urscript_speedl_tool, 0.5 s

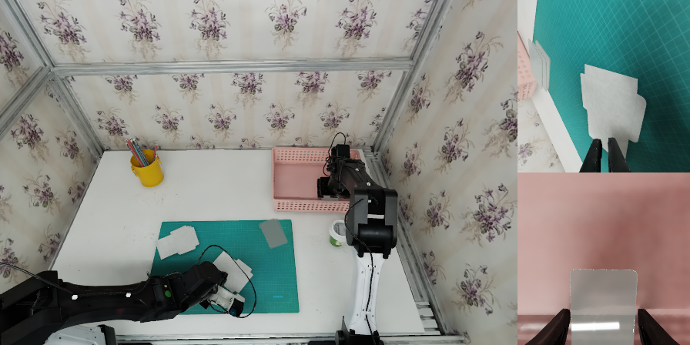R 256 860 621, 2 95 31, 100 -1 -4, 60. L -107 836 309, 42 73 54, -44 68 -58, 4. Camera 881, 0 76 64, 100 0 0

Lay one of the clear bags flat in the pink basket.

speedl(in_tool([-0.001, 0.001, 0.001, 0.00, -0.01, 0.00]), a=5) # right
rq_move(36) # right
speedl(in_tool([0.000, 0.000, 0.000, 0.00, 0.00, 0.00]), a=5) # left
rq_move(244) # left
